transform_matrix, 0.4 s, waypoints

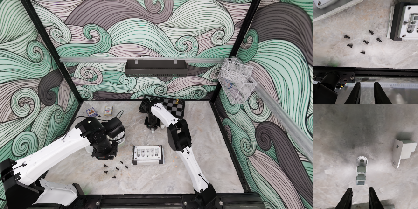R 422 -47 47, 0 0 -100, -15 -99 -1, 25. L 156 152 200, 1 0 -100, 4 -100 0, 21. Camera -123 -65 854, 69 -1 -72, 0 -100 1
right matrix: 0.989 -0.151 0.003 0.422 -0.151 -0.989 0.005 -0.047 0.002 -0.005 -1.000 0.047; gripper: 0.025
left matrix: 0.999 0.042 0.009 0.156 0.042 -0.999 0.002 0.152 0.010 -0.002 -1.000 0.200; gripper: 0.021

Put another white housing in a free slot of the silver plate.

right matrix: 0.974 -0.228 0.007 0.422 -0.228 -0.974 0.005 -0.047 0.006 -0.007 -1.000 0.032; gripper: 0.026
left matrix: 0.999 0.042 0.011 0.156 0.042 -0.999 0.000 0.152 0.011 0.000 -1.000 0.200; gripper: 0.020
